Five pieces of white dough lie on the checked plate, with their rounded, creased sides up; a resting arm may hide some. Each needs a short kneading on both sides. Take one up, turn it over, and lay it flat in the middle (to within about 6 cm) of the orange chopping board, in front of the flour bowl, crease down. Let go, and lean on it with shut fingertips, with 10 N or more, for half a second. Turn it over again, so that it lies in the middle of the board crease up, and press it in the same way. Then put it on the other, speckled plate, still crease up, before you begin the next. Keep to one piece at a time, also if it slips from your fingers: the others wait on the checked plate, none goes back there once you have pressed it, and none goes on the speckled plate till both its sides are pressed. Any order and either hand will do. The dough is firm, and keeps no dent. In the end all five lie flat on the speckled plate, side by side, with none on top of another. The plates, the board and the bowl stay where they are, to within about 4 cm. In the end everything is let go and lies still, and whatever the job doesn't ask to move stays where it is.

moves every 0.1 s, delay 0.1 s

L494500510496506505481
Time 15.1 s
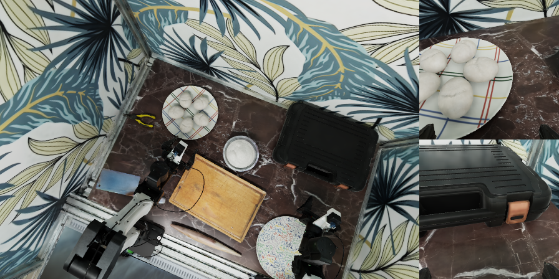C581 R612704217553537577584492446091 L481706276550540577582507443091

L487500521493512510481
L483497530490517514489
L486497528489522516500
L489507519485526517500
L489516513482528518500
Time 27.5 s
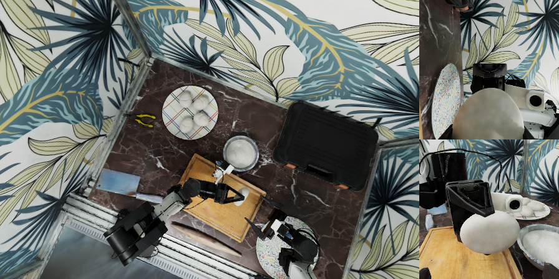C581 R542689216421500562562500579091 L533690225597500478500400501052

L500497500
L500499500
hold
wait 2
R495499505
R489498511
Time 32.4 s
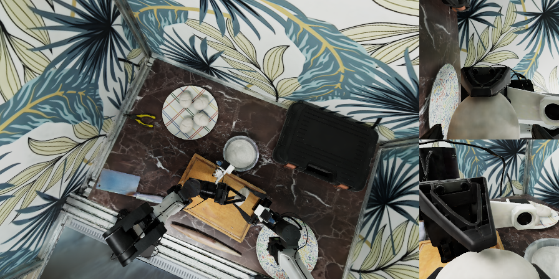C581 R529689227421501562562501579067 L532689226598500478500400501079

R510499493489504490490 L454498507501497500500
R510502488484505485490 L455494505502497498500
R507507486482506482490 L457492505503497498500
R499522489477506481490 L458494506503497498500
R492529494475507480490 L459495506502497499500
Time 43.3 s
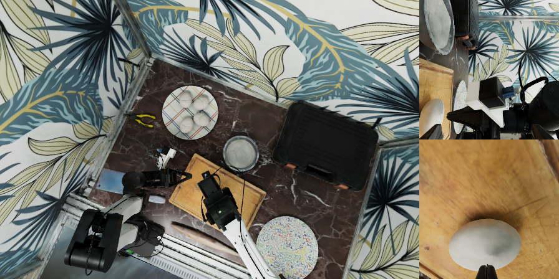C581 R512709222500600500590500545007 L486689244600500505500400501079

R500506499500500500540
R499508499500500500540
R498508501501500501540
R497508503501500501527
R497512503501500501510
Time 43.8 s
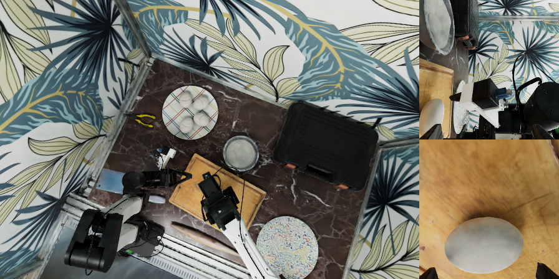C581 R513711220501600499590500545087 L486689244600500505500400501079

R496514504
R497517503
R497516503
R496516504
R496516504
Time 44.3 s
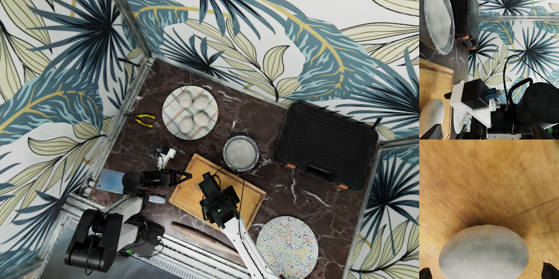C581 R512715220501600499590500545090 L486689244600500505500400501079

R497515504
R497517503
R498515502
R497512502
R498511502
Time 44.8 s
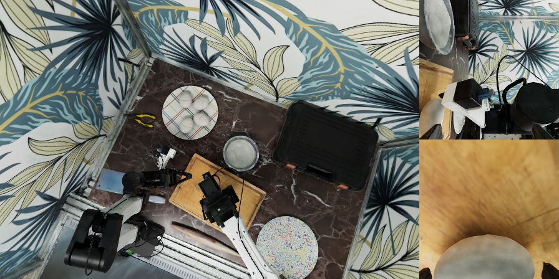C581 R512717221500600500590500545090 L486689244600500505500400501079

R498510502
R498510501
R498510501
R499509500
R499508500
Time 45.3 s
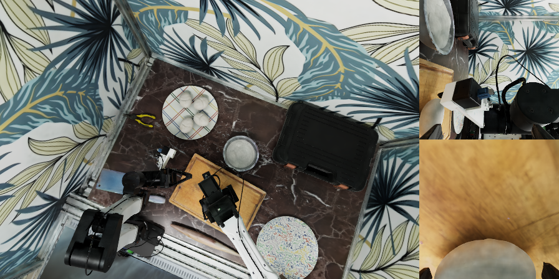C581 R512717221499600501590500545090 L486689244600500505500400501079

R500508499
R500507499
R500506499
R500503499
hold
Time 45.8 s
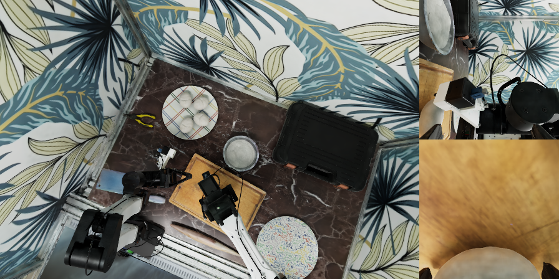C581 R512719221500600500590500545090 L486689244600500505500400501079

hold
hold
R500499500500500500493 L500500500501500500505
R500499500500500500493 L500500500501500500505
R500499500500500500486
R500499500500500500486
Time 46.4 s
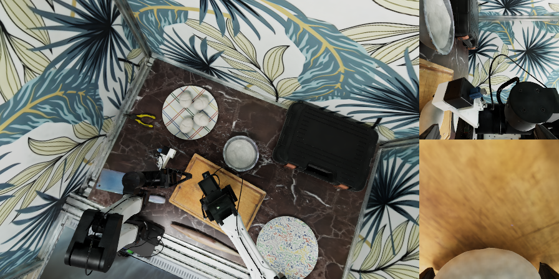C581 R512719221500600500590500545080 L486689244600500505500400501083

R500499500500500500486
R500499500500500500486
R500485501507498505486
R500470501513496511486
R500464502519494516486
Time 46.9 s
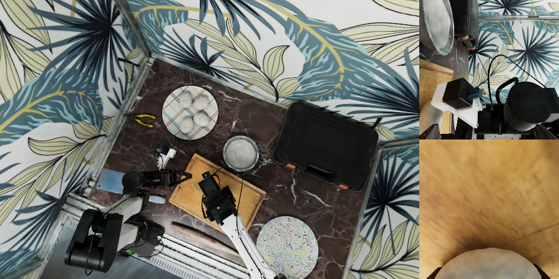C581 R512720220499600501589500545067 L486689244600500505500400500083

R499458508523493520493
R496458518527493522493
R496460523529493523493
R497462525530493524490
R497462525531492524490
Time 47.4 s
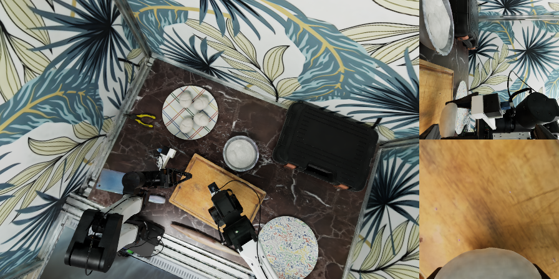C581 R515712216479596520585508552067 L486689244600500505500400500083

R498460526532491524490
R498457527533491525490
R498455527533491525490
R499453526534490525490
R499452526535490524490
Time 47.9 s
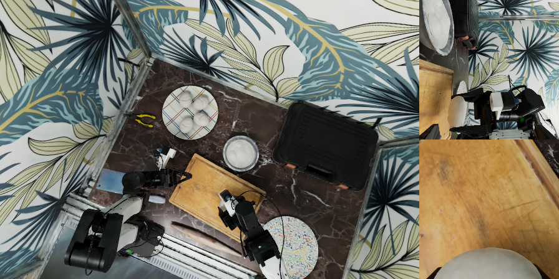C581 R520709218456581539579514560067 L486689244600500505500400500083

R500451524536490524490
R501450523536490524490 L512501494499503500500
R502447522537489524490 L523501488499507500500
R503445521538489524490 L533500483499510500500
R503443519539489524490 L535500485499510500500
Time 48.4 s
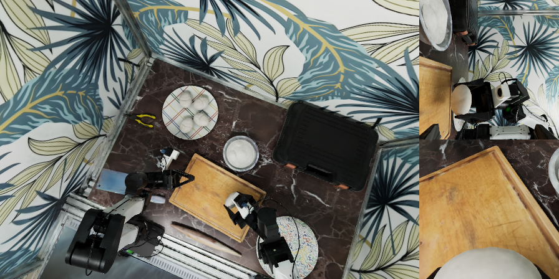C581 R524707222439559552572516567067 L490689241600500500500400500083

R504444516539489523490 L535500488500509500500
R505448513538489522490 L535502489499509500500
R504452509534490519490 L536503489498509501500
R502452506531491517490 L536502489498509501500
R502452504529492514490 L536501488499509501500
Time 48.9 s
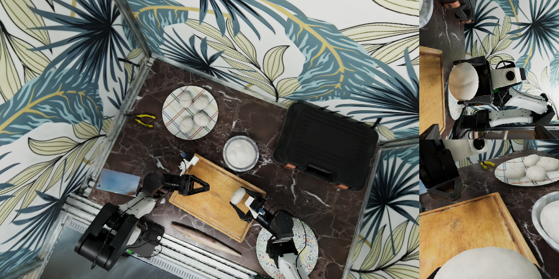C581 R528700226424526560564512576067 L504688233599500483499400499083

R503455502527493513490 L536502487498509501500
R503462500522495509490 L533504491498506501500
R502468498517496506490 L529504494498502502500
R501471497514498503490 L526504497498499502500
R502476498511499502490 L526503498498498501500
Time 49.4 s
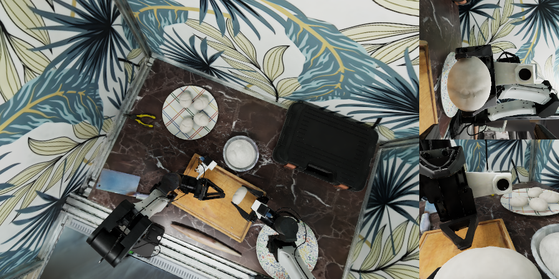C581 R528693227419507558558506581067 L518688227596500472499400498083

R503480499509500502490 L528503498498498501500
R503482499509500501490 L527504499498498501500
R503483500508500501490 L524502499498498501500
R502486500507500501490 L521502500498498501500
R501489500505500500490 L518503501498498502500
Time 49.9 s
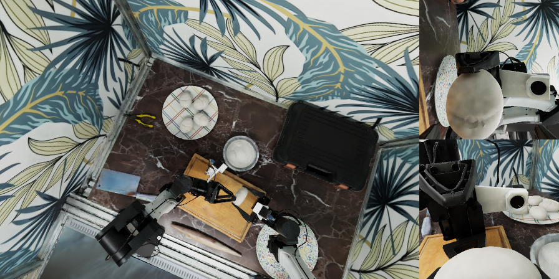C581 R529691227418503558558502582067 L526688225596499472498400498083

R500492500503500500490 L515504501498498502500
R500495500 L514504500498498502500
R500498500 L513505500
L514504499
L513504500
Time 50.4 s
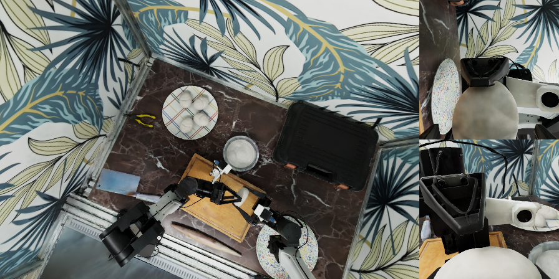C581 R529688227418501557557500582067 L531688225596499474499400499083

L510503500
L507504500
L505504501
L505504500
L504503500
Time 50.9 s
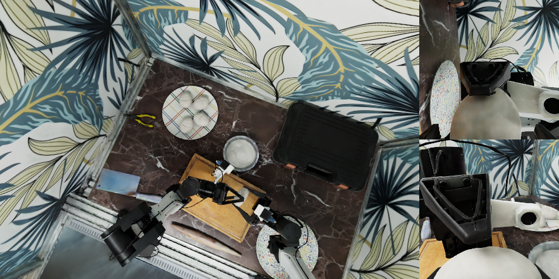C581 R529688227418501557557500582067 L532688225597500474499400499083

L504503500
L504503500
L503502500
L501502500
hold
hold
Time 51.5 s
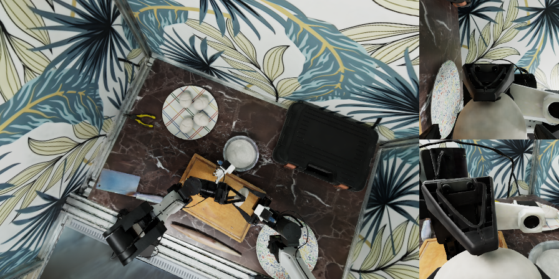C581 R529689227418501557557500582067 L533689225597500474500400500083

hold
L500500500500501500493
L500500500500501500493
L500499500500501500486
L499499500500500500486
L499499500500500500486
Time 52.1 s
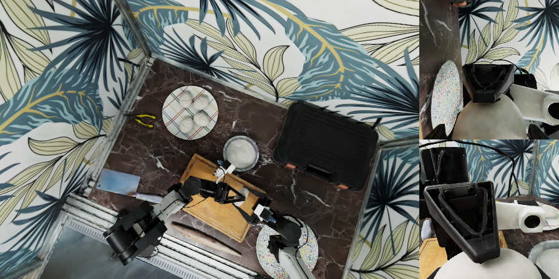C581 R529689227418501557557500582067 L533689225597500474500400500069

L499499500500500500486
L499499500500500500486
L499499499500500500486
L500499499500500500486
R500498501 L500499499500500500486
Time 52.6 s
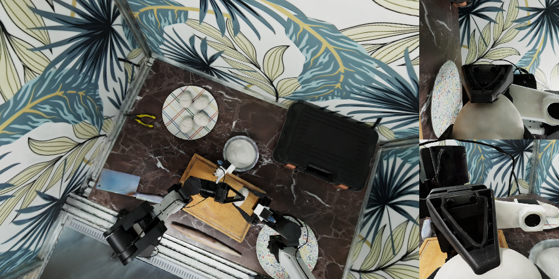C581 R529689227418502557557501582067 L533689225597500474500400500053

R500498501 L499499499500500500493
R500498501 L499499500500500500493
L499499500500500500493
R500498501
hold
R500498500501500500525
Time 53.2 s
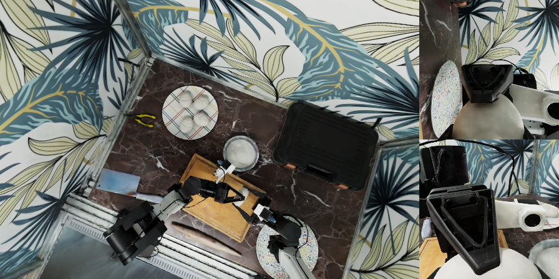C581 R529689227418502557557501582067 L533689225597500474500400500052

R500498500501500500525
R500499500501500500518
R500502501 L500496499
R500504501 L500495499
R500504500 L500495499
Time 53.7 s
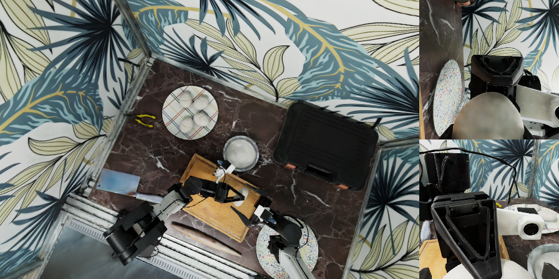C581 R529687227418500557557499582090 L533690225597502474503400502052

R512504492 L499495500
R523505484 L499495500
R530508476492503495500 L494497502506501504490
R527509471486504491500 L489499503511501511490
R519511469481504487500 L483504503515502517490
R516524469476505486500 L480514504516502522490
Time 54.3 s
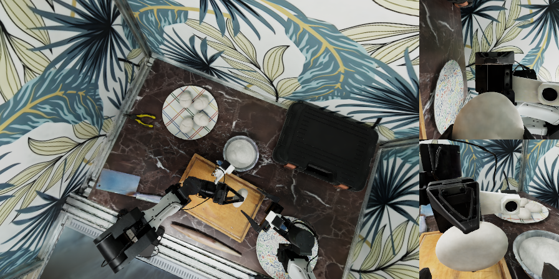C581 R539684222422505563563497578090 L531686225596506474504400493052

R513542468469506485500 L481527503514503527490
R514551469465509485500 L480535501513503529490
R512548471465510484500 L478538499513502530490
R512540473467510484500 L476537498514502530490
R511534475469510484500 L477535497515501529490
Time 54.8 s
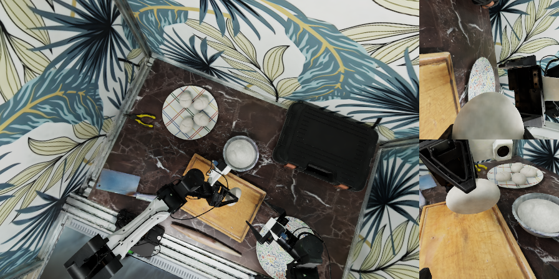C581 R544689213432534565570504571090 L525689226591534477527408470052

R509533474469509484500 L479533496516502528490
R508531474470509483500 L480532495516502528490
R509528475470509483500 L482530495516502527490
R509524477471510483500 L483528496517501527490
R510521478472510483500 L483527498518501526490
